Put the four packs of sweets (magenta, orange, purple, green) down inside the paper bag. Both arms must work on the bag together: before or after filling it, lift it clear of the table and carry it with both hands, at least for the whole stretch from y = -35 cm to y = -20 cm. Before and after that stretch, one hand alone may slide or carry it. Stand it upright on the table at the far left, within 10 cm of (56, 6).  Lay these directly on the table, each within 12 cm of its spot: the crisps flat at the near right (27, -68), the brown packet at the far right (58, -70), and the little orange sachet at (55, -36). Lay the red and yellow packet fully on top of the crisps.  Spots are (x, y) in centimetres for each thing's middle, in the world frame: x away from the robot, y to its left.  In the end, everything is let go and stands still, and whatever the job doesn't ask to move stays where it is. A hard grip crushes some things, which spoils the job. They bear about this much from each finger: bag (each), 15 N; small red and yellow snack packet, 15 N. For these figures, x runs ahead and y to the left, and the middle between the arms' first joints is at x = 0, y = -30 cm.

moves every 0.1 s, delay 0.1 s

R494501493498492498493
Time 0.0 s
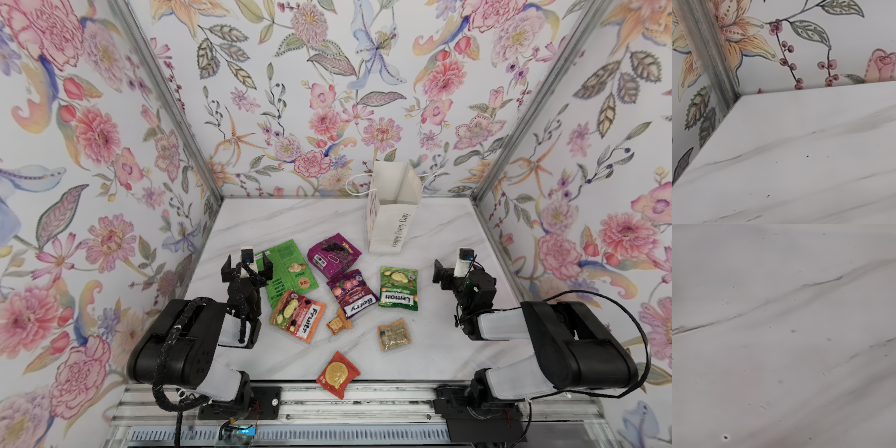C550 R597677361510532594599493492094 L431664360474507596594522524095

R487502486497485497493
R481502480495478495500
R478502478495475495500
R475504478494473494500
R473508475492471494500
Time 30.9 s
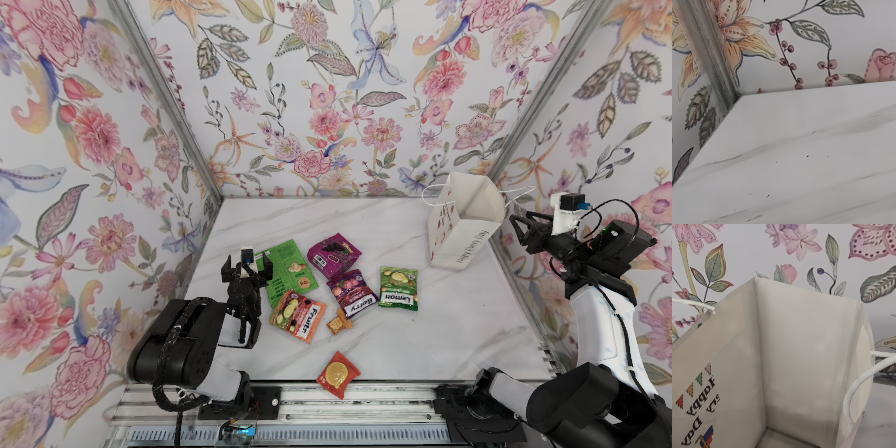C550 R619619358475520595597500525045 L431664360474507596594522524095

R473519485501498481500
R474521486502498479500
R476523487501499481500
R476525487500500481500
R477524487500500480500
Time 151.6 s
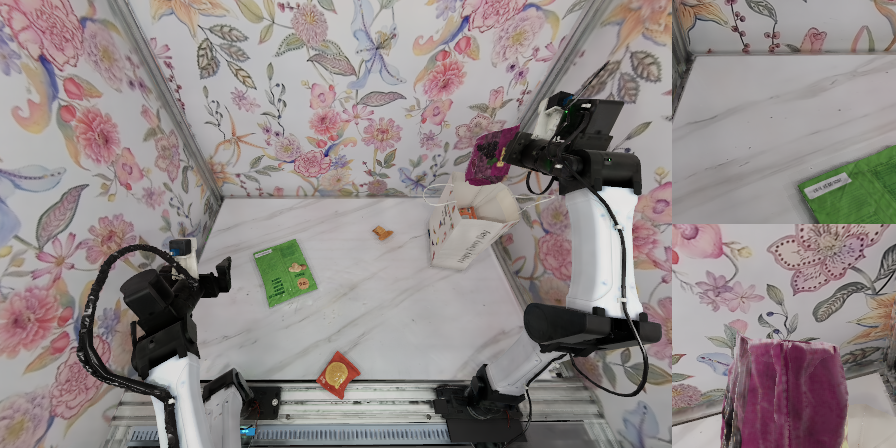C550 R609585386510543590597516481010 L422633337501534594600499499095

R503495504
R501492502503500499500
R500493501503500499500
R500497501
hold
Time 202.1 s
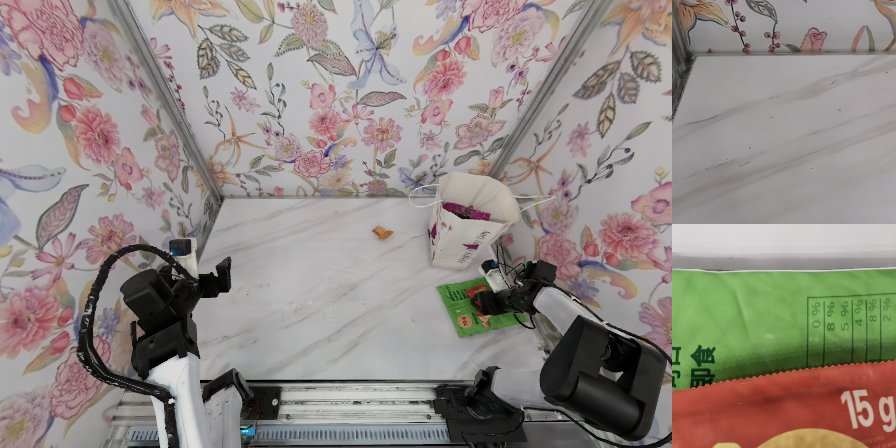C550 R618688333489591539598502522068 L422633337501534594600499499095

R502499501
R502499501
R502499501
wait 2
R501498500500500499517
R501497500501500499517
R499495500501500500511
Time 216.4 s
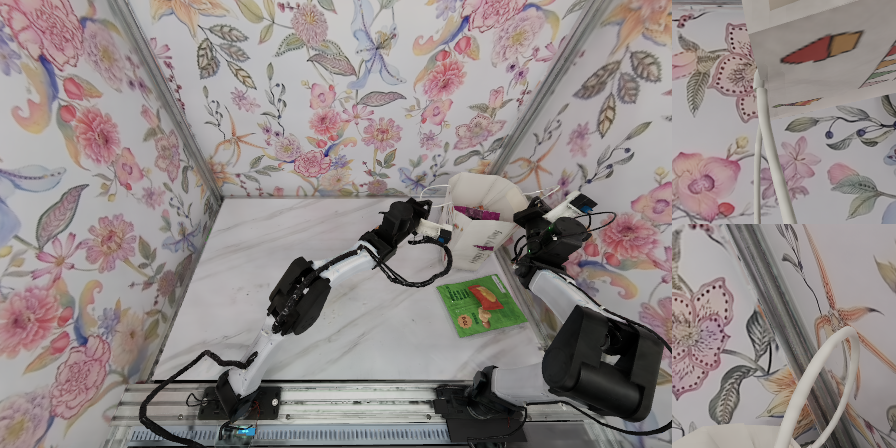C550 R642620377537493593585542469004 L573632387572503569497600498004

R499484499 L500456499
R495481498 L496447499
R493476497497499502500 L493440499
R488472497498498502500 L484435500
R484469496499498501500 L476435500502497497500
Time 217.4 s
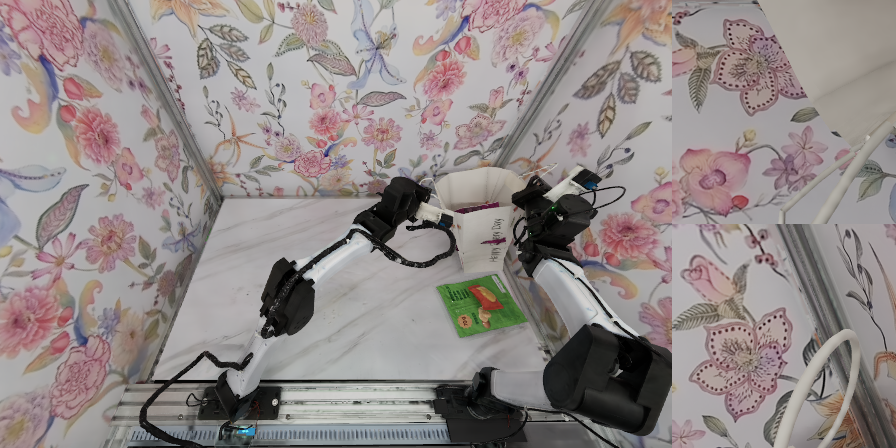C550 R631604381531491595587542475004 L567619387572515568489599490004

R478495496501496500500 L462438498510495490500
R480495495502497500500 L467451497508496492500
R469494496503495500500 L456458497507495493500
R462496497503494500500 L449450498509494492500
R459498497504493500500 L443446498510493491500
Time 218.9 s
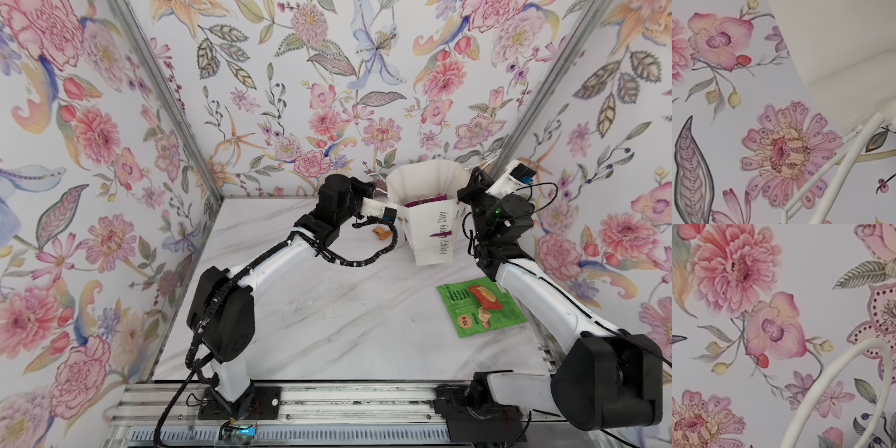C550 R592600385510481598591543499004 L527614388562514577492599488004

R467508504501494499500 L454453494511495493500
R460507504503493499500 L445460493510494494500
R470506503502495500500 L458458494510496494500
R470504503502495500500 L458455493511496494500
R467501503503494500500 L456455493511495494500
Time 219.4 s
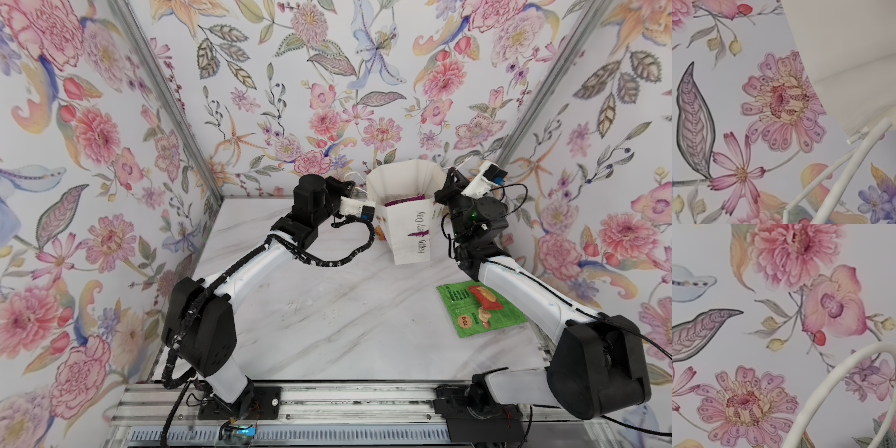C550 R579602387503479598591542506004 L514613388559514579493599488004

R460497503505493500500 L447460492510494495500
R469496503504495500500 L458459492511495495500
R469495503504495500500 L458457492511495495500
R467493503505494500500 L456458492511495495500
R460491504506493500500 L449462492511495496500
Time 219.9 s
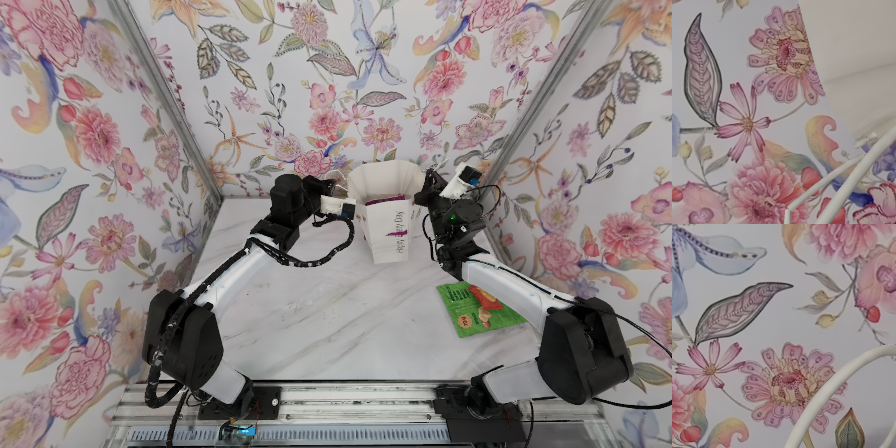C550 R564604388495476597590542514003 L499612388555513582495599488004

R470494503504495500500 L460461492511496496500
R468497503503494499500 L460459491512496496500
R466498503504494499500 L459460490512496497500
R459495505505493500500 L450463490511495497500
R470496503504495500500 L461462491511495498500
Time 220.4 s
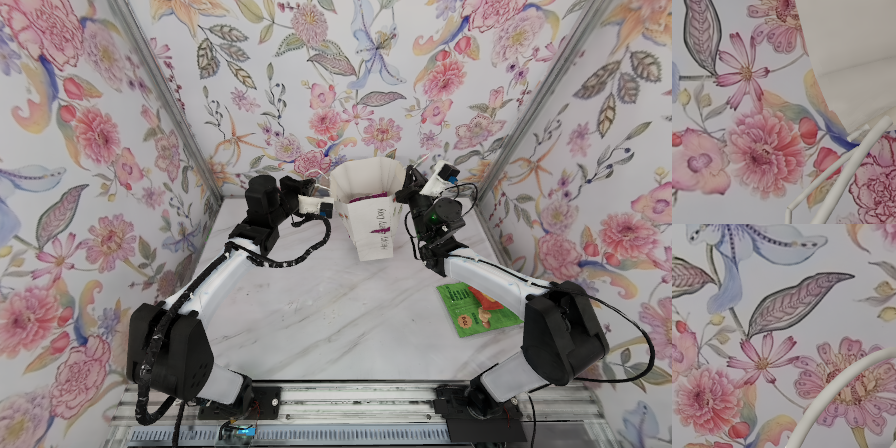C550 R552603390489472595588541522003 L486611388552512584497599488004

R468498503503494499500 L462461490511496498500
R466497503503494499500 L461463489511496498500
R459495505505493500500 L452467490510495499500
R471498504503495499500 L462468490510495499500
R468501504503494499500 L463466489511496500500
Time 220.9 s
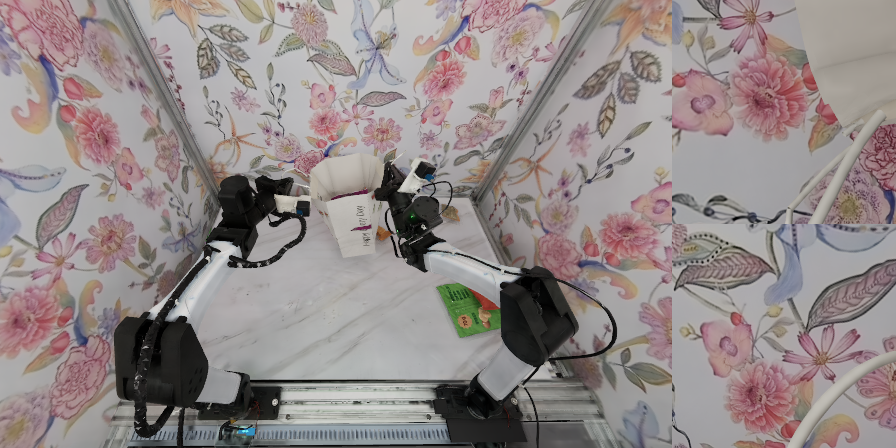C550 R536601392481467593586540532003 L469610389548511587499599488004

R465501504502493499500 L461467488510496500500
R457498505504492500500 L453468489510495500500
R469500504503494499500 L464467489510495500500
R468503504502494498500 L465469488510495501500
R464504504502493498500 L463472488510496501500
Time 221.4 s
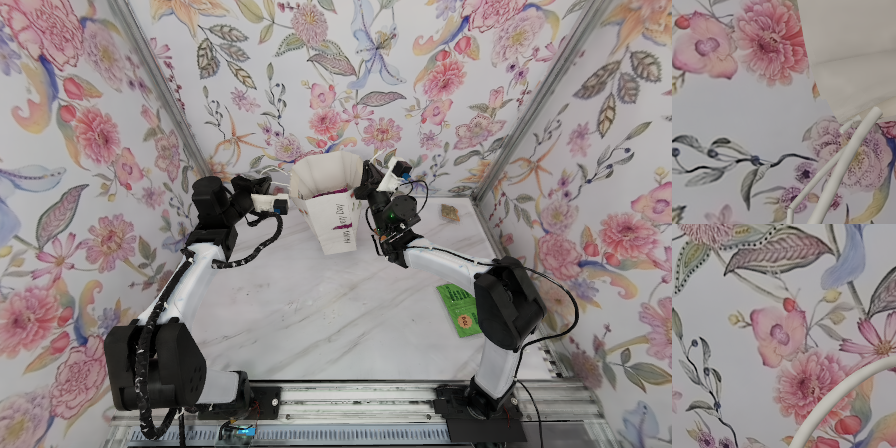C550 R522602394475463590583540539003 L455609388544510589501599489004

R456502505504492499500 L454475489509495501500
R468504504503494498500 L464472489510495502500
R466508505502493497500 L465471490510496502500
R463507505502492497500 L464473491510496503500
R456503505504491498500 L456475491510495503500
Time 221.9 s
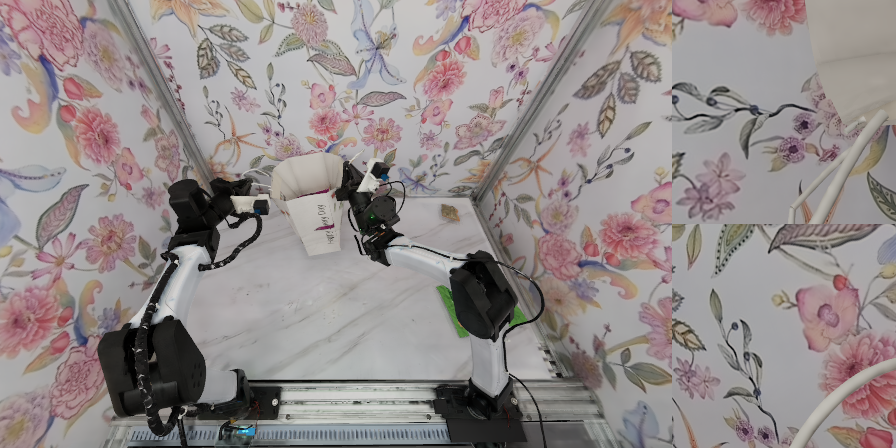C550 R509603395470461587580539545003 L442610388540509591502599489004

R467505504502493498500 L466475492510496503500
R465510505501493497500 L466478494509496503500
R462511506501492496500 L464480495509496504500
R457508506502491497500 L458482496508495504500
R452514507502491496500 L455480495508495504500
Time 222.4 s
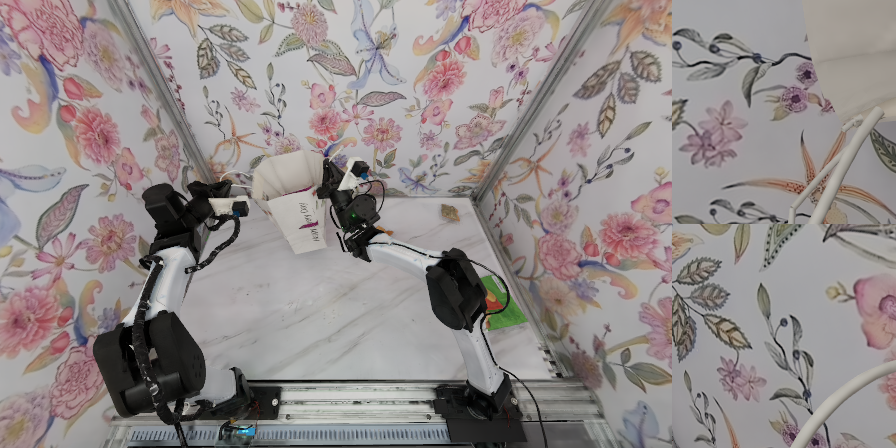C550 R495602397465455582575539553003 L429610386536508593504599490004

R449519507501490494500 L455478495509495505500
R459519507499492493500 L465473495510495505500
R462520507499492493500 L467473495510496506500
R463517506499492494500 L469474495510496506500
R465514505500492495500 L469477496509496506500
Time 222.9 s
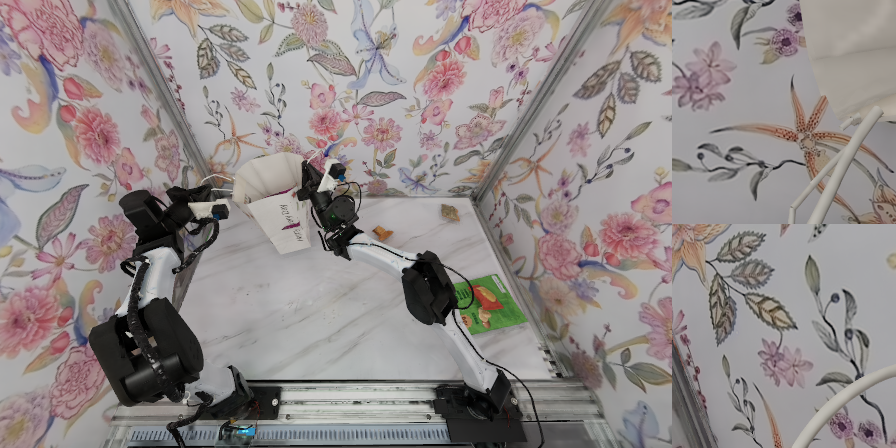C550 R479604399459451577570537561003 L412614386531508595506599490004

R468518505499492494500 L472479496509496506500
R474525505498494493500 L479481496509497506500
R479527505498494493500 L483483496509497506500
R485531504498495494500 L488489496508497506500
R489533503498496494500 L491496496507497505500
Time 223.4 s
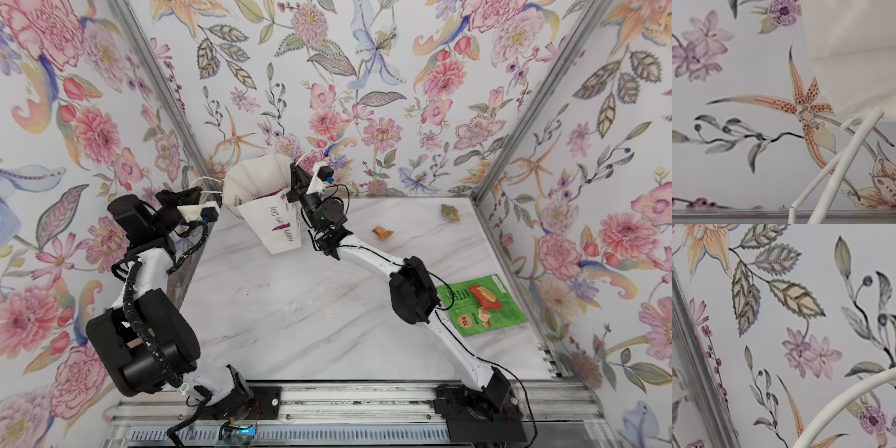C550 R471608400456449574567535565003 L405616386530506595505600492004

R492534502498496495500 L493507495506497505500
R494535501498497496500 L493513496506497504500
R494533502498497496500 L493506496506498505500
R494528502498497496500 L493501497507497505500
R492529504497497495500 L494501497505498504500
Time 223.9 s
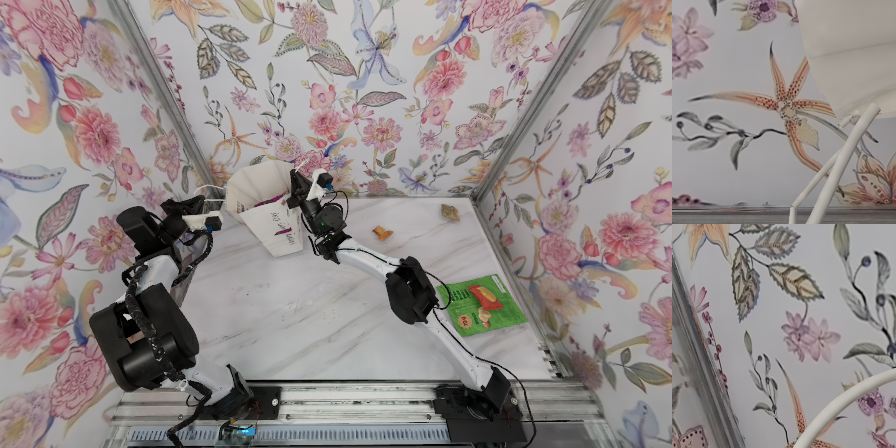C550 R471613399455448573567535566003 L405624386530505595504600493004

R492530504497497494500 L494506497504497503500
R491530505496497494500 L494507498503497502500
R491531505496497493500 L494506498502497502500
R490531506495497493500 L494504498502497502500
R490532506495497493500 L494503498502497502500
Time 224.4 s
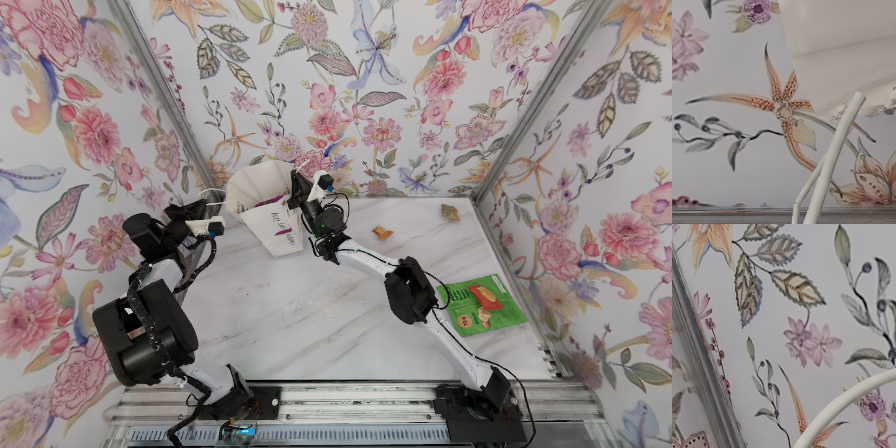C550 R471613399456446572566535566003 L405627385530503595502600496004

R490533506495497492500 L494504498502498502500
R490533506495497492500 L494506498501498501500
R490533506495497492500 L494503498501498501500
R490533506495497492500 L494500497501497501500
R490533506495497492500 L494497497501497501500
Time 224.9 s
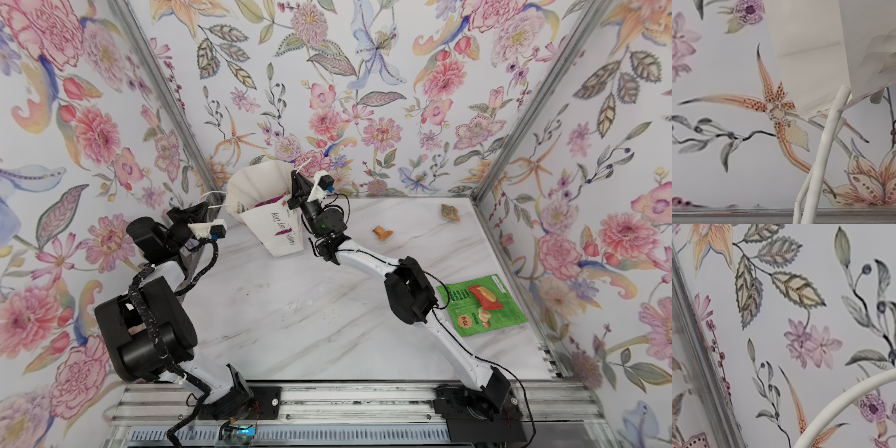C550 R471613399456446572566535567003 L405631386530503595502600497004

R489532507495497492500 L494497497501497501500
R489529507494498492500 L493496498501497501500
R489527506494498493500 L493497498501497501500
R489526505494498493500 L494498498501497501500
R490524505494499494500 L494498498500497501500
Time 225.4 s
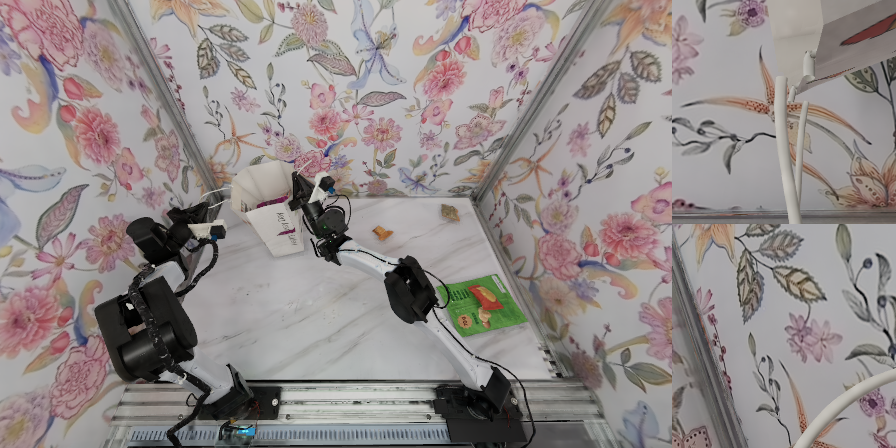C550 R471614399455446571566534568003 L405630385531502595501600497004

R491524505494499494500 L494497498501497501500
R492523506494500494500 L494496499501497501500
R493522507495500495500 L494496499
R493521506495500495500 L494496499
R493521506495500495500 L494496499
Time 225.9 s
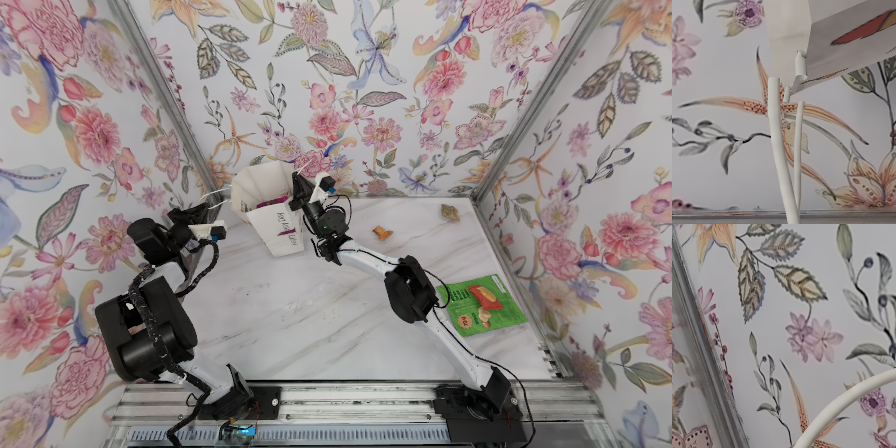C550 R472615399454446570565533568003 L405631385531502595501600497004

R493520506495500495500 L495496499
R493520506495500495500 L495496499
R494520506495500495500 L496496499
R494520506495500495500 L497498500
R495518505496501496500
R495517505496501496500
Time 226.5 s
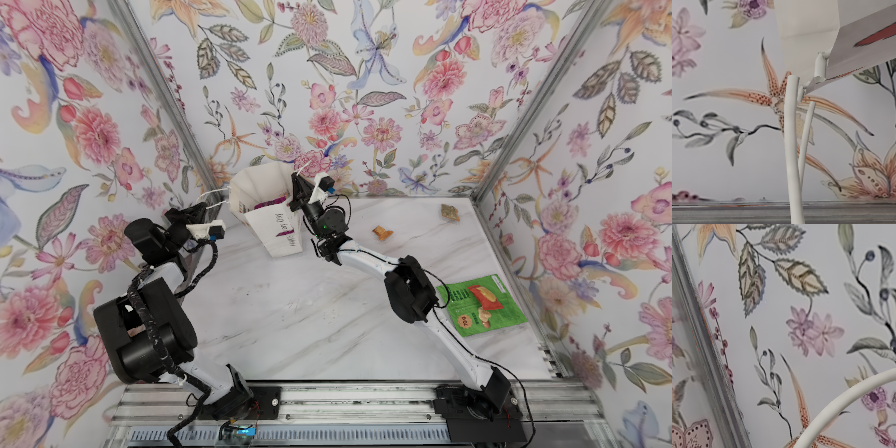C550 R471615399453447571565533568003 L404630385529502596501600498004

R496517505496501496500
R496517505496501496500
R496516505496501497500
R496514505496501497500
R497514505497501497500
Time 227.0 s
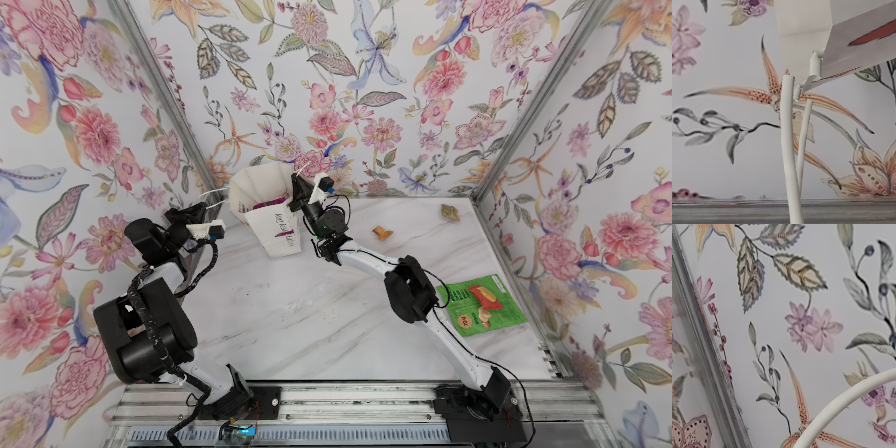C550 R471616399453448571565533568003 L404630385528502596501600498004

R497513504497501497500
R497512504497501498500
R498511504497501498500
R498511503
R498509503
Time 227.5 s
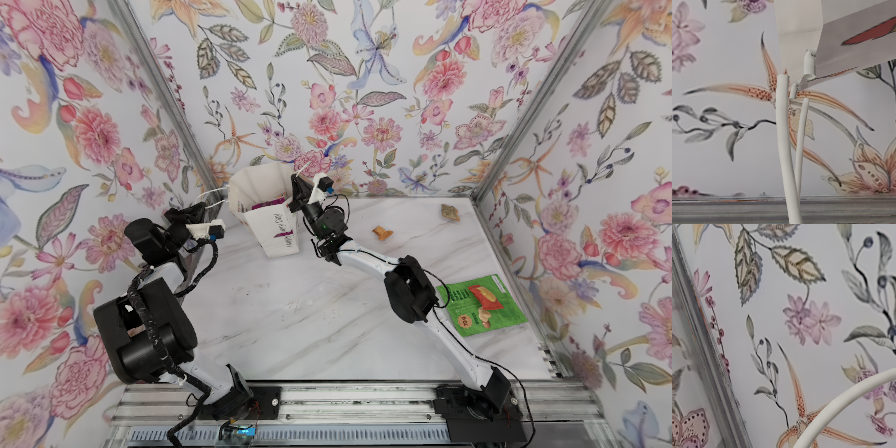C550 R470617400452449571566533568003 L403630385527502596501600498004

R499508502
R500505502 L502500500
L503500500
R502493498 L504500500
R502493498 L504500500
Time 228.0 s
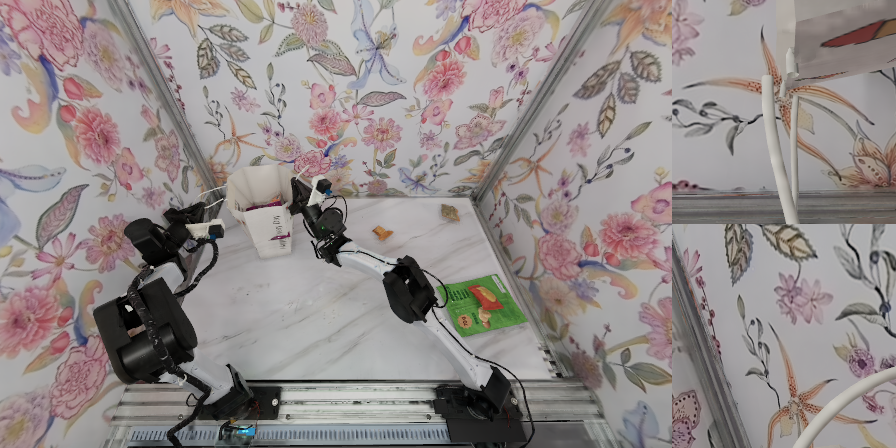C550 R470621401451453573567533566003 L402630385526502597501600498004

R502493498 L504500500
R502493498 L504500500
R502493498 L504500500
R502493498 L504500500
R502493498 L504500500
R502493498 L503500500
R502493498502500502540 L503500500500502500540
R501494498502500502540 L503500500500502500540
R501492497502499502524 L502500500500502500524
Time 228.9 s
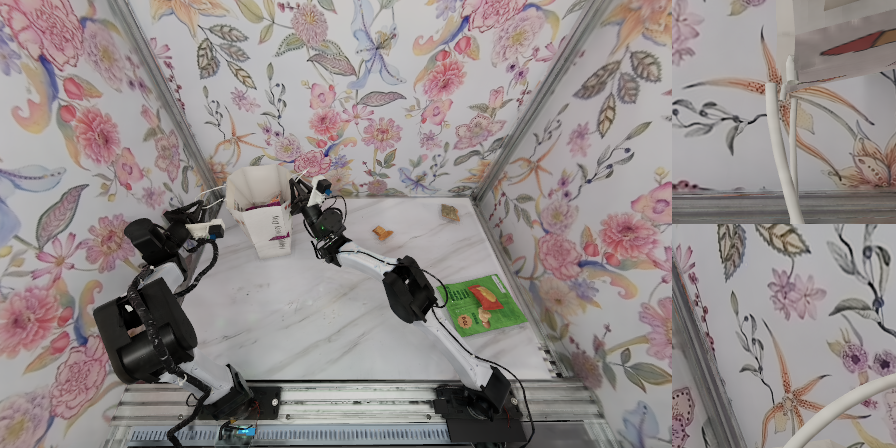C550 R470623402452454575568534565031 L403630385526502597501600498031

R501486495503499502500
R501486495503499502500
R501487495503499502500
R501487495503499502500
R508495485503499502500 L502500489
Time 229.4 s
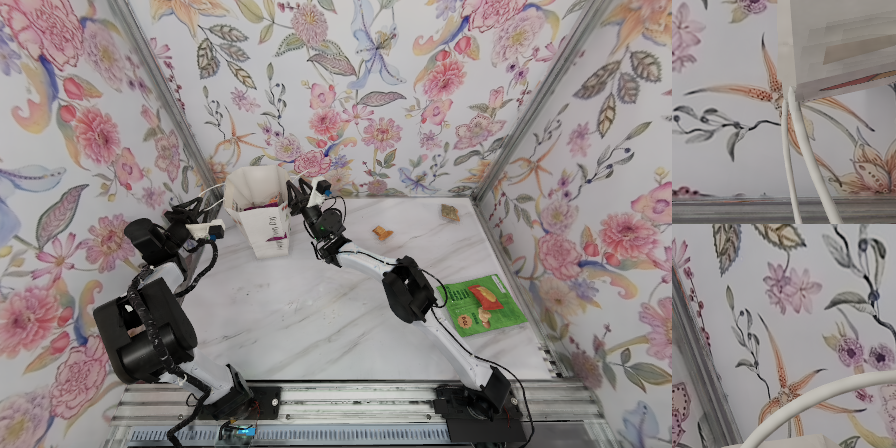C550 R470624402452455575568534564043 L403630385528502596501600498043

R516502474503499502500 L504501476
R520507468503499502500 L507502467
R524503466504500503500 L511500462500498500500
R525498468505501504500 L512498464501497501500
R526491470505501505500 L512500468500497500500
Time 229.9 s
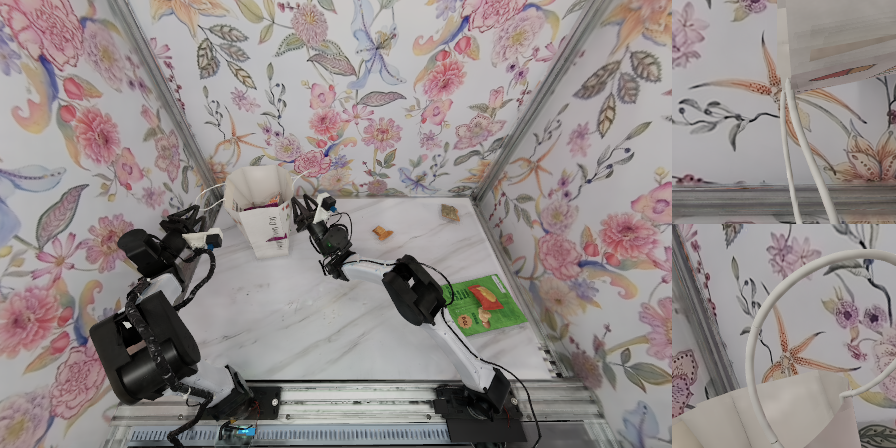C550 R473633394449458575568533565043 L403630377526502596501600498043

R526467474509501510500 L508502475
R524443481512502514500 L506504478499497500500
R521430487513502515500 L504507486498498499500
R518433491512502514500 L505508485498497499500
R516441493511502513500 L504508486498497499500
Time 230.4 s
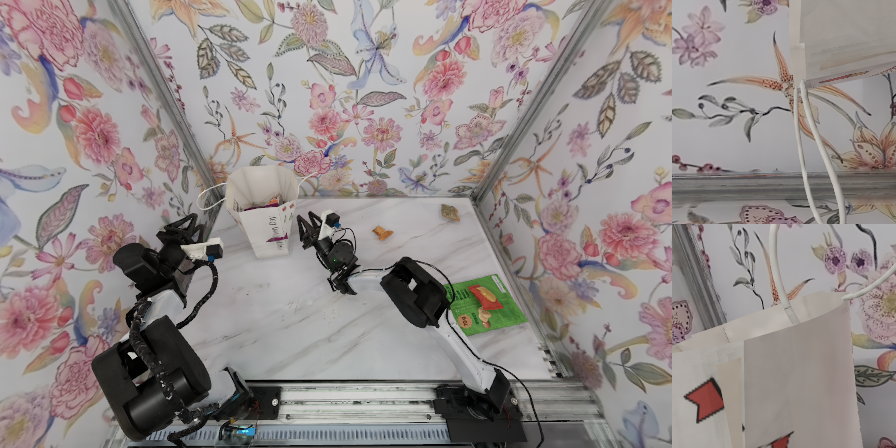C550 R476646387445465576569532564043 L406628367523500597500600500043

R515449494509502511500 L504509484498496498500
R514452495509502511500 L503508486498496498500
R513456495508502510500 L502508488498496498500
R511466496506502508500 L501508489498496498500
R507481499503501504500 L501509489498496498500
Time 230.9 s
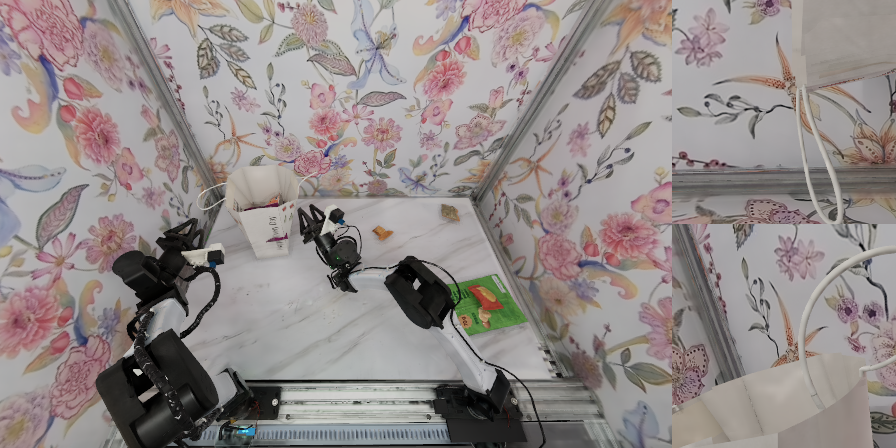C550 R479634385449455573567533567043 L408628362521500598499600500043

R503496502 L501509489498496498500
R499504503 L500509492497496498500
R498506503 L499509495497497498500
R497506502 L498509497497497497500
R498506502 L498509498497497498500
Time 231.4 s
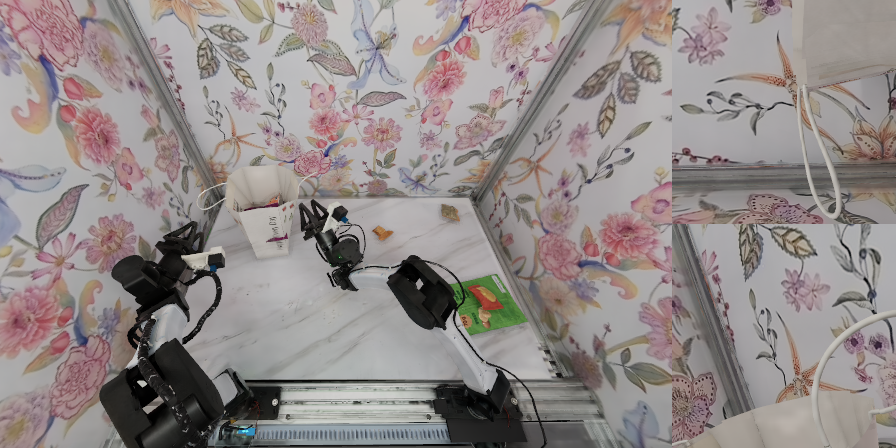C550 R480630384451451572566533567043 L409627360520500598499600500043

R497506502 L499509498498497498500
R498506502 L499508498498497498500
R498505502 L499507498498498498500
R498505502 L500503499
R499504501
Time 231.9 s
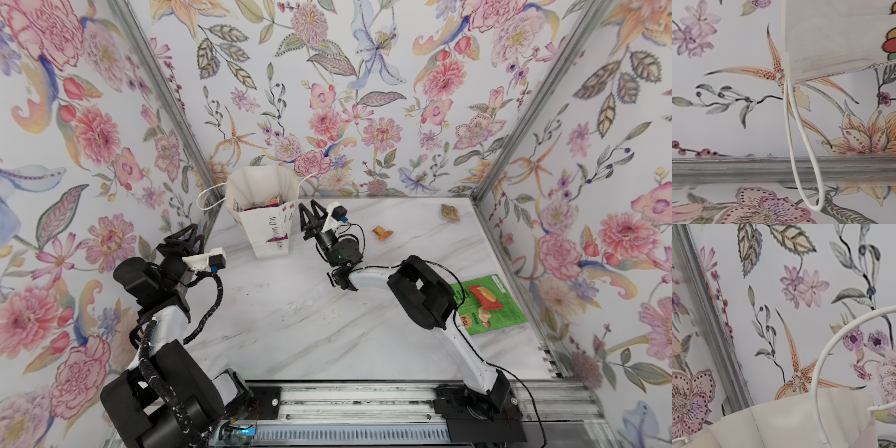C550 R480630384451452573566533567043 L408629359518502598500600498043

R499504501
R499504500
R499504500
R500504501
R500504501
R500504500
R499504500
R500504500
R500504501
R500503500
R499503500
R499503500
R500503500
R500502500
R500501500
